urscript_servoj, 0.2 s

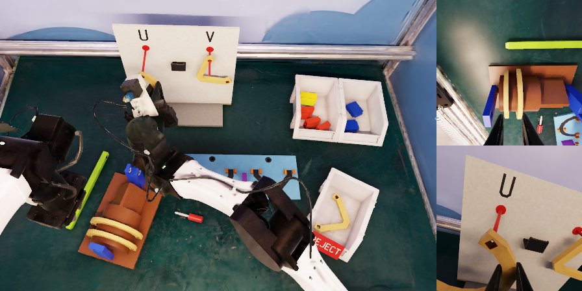R joints 51 143 110 35 51 -17, 510 111 194, 100 -2 0, -2 -96 28, 13. L joints -9 82 72 -79 1 -82, 232 263 151, 0 0 -100, 96 -29 0, 21. Camera -2 -3 859, 48 -4 -88, -2 -100 3
servoj([0.8883, 2.5000, 1.9248, 0.6083, 0.8987, -0.2953]) # right
rq_move(220) # right
servoj([-0.1516, 1.4344, 1.2492, -1.3711, 0.0164, -1.4265]) # left
rq_move(200) # left

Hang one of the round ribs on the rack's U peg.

servoj([0.8789, 2.5156, 1.9537, 0.5969, 0.8899, -0.2951]) # right
rq_move(255) # right
rq_move(199) # left
